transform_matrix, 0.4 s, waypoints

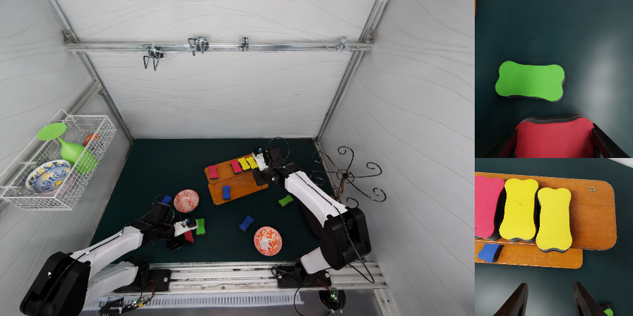R 367 -159 169, 55 24 -80, 41 -91 0, 45. L 161 155 23, 15 -58 -80, -97 -24 -1, 65. Camera -131 -45 879, 64 -2 -76, -2 -100 1
right matrix: 0.731 0.406 0.548 0.367 0.327 -0.914 0.241 -0.159 0.599 0.003 -0.801 0.169; gripper: 0.045
left matrix: 0.192 -0.970 0.151 0.161 -0.777 -0.244 -0.581 0.155 0.600 -0.005 -0.800 0.023; gripper: 0.065

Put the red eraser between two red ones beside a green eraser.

right matrix: 0.706 0.400 0.585 0.384 0.310 -0.917 0.252 -0.157 0.637 0.003 -0.771 0.173; gripper: 0.043
left matrix: 0.209 -0.965 0.158 0.163 -0.763 -0.262 -0.591 0.154 0.612 0.003 -0.791 0.025; gripper: 0.052
